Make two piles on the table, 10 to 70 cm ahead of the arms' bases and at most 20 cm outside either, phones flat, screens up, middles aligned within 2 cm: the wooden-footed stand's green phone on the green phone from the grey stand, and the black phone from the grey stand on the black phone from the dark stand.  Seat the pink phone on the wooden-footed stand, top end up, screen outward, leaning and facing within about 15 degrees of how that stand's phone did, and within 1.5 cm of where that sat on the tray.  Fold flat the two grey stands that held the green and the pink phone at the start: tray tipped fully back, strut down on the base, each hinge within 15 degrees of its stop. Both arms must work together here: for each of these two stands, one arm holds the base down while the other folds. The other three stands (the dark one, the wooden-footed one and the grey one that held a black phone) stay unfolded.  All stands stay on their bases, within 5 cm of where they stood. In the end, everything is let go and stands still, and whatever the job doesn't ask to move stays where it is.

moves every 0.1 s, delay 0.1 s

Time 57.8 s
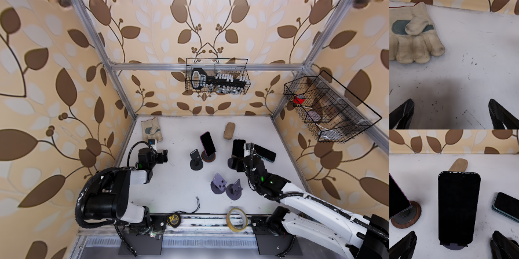C550 R561665343496550586600502504092 L442686360508556583599489498093

R504499504502503500500
R504500504501503500500
R503500503
R502501501
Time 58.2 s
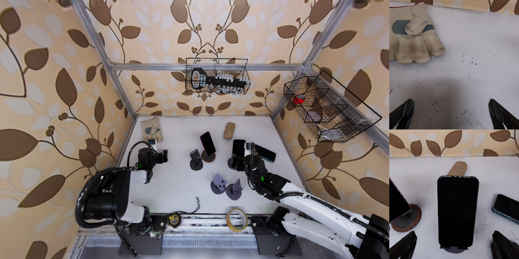C550 R561664344496549587600503502092 L442686360508556583599489498093

hold
hold
hold
hold
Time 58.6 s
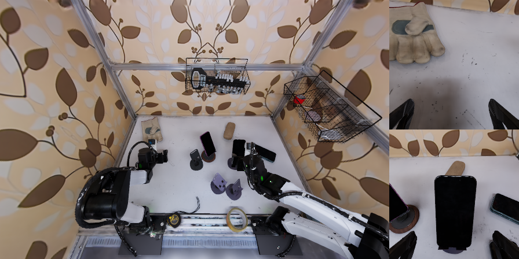C550 R562665344498549587600503501092 L442686360508556583599489498093

hold
R500505511500501500500
R500508520500502501500
R500509523
R497504522
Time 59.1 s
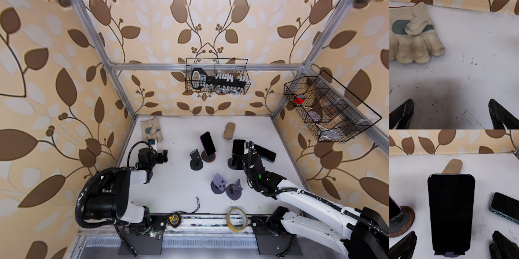C550 R563668347502551586600501497092 L442686360508556583599489498093

R493497521503497503500
R492496520503497503500
R492495518503497502500
R492492513503496502500
